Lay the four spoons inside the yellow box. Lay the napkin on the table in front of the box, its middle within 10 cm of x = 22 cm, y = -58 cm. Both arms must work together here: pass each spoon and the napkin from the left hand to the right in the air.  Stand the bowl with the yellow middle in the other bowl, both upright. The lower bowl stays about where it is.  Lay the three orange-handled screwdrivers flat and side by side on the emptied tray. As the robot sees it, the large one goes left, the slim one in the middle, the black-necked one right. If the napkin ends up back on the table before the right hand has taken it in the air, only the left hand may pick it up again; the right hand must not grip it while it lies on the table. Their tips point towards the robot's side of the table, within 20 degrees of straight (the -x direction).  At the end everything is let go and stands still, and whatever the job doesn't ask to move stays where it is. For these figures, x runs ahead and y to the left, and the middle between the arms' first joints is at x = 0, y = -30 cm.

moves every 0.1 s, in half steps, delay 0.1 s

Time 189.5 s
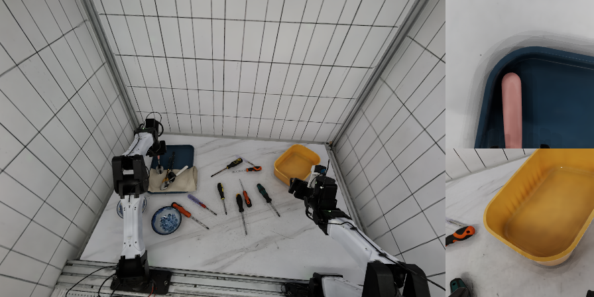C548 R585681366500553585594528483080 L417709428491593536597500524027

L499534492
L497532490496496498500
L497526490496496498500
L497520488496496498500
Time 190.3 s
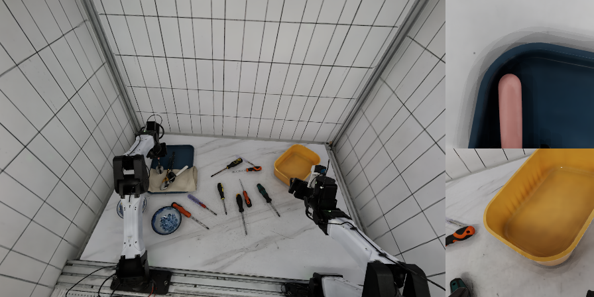C548 R585681366500553585594528483080 L417713428491593536597500525027

L499508492
L499508492
L499508492
L499508492
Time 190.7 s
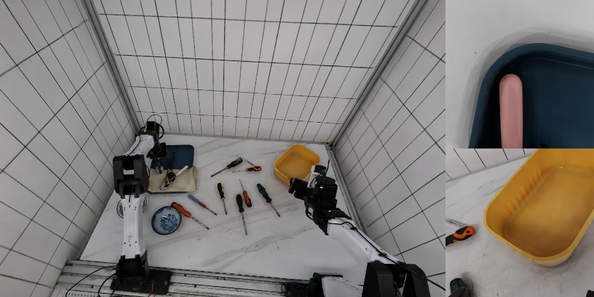C548 R585681366500553585594528483080 L417713428491593536597499525027

L499508492
L499508492
L499508492
L499508494
L500506496
L500506496
L498506496
L500506496
L500506496
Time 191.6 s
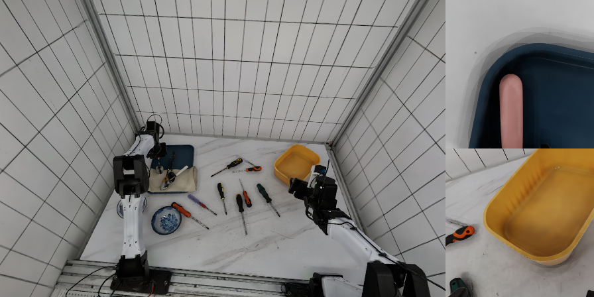C548 R585681366500553585594528483080 L417713428491593535597499526027

L500506496
L500506496
L500506496
L500506496
L500506496
L500506496
L500506496500500500472
L500506496498500500472
L502506496498502498489
L502506496498502498490
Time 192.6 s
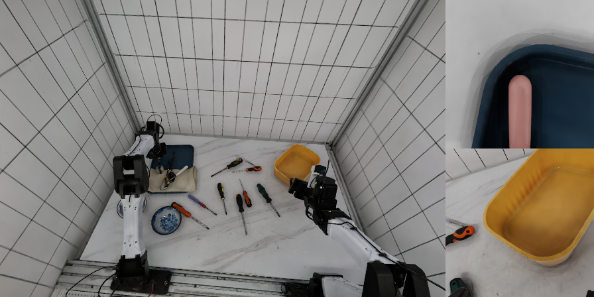C548 R585681366500553585594528483080 L417713428490593536597500526011

L502504496498502498490
R490500503500498504500 L504494496
R478498504499496510500 L503482494
R455496510498492520500 L503456490
R435494514497490530500 L505428488
R421492519495488539500 L505402488
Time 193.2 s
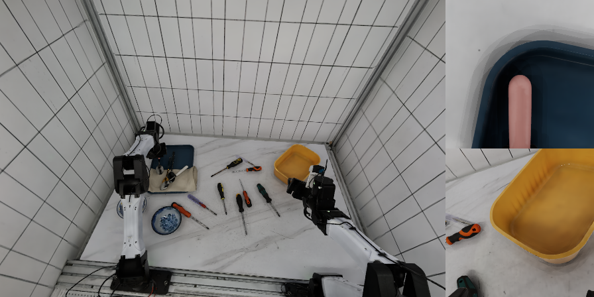C548 R581682366496553585594531485080 L417713427490594533597501526011

R416482525498488542500 L505378494506502497490
R414476528498488544500 L514368501513502493490
R412474528498488546500 L524362502519504486490
R410472530498488546500 L545370492524504474490
